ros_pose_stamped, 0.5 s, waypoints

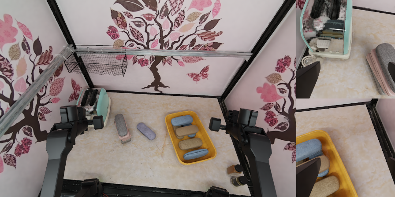R 314 -357 279, 69 -12 -71, -17 -98 0, 85. L 288 352 290, 70 12 -70, 17 -99 1, 85. Camera -43 18 885, 64 4 -77, 6 -100 0
right_pose: {position: {x: 0.3139, y: -0.3574, z: 0.2795}, orientation: {x: 0.922, y: -0.081, z: 0.378, w: 0.032}}
right_gripper: {position: 0.0853}
left_pose: {position: {x: 0.2882, y: 0.3521, z: 0.2896}, orientation: {x: -0.919, y: -0.081, z: -0.385, w: 0.029}}
left_gripper: {position: 0.0849}

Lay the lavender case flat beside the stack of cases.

left_pose: {position: {x: 0.2856, y: 0.3533, z: 0.2913}, orientation: {x: -0.920, y: -0.074, z: -0.383, w: 0.032}}
left_gripper: {position: 0.0860}
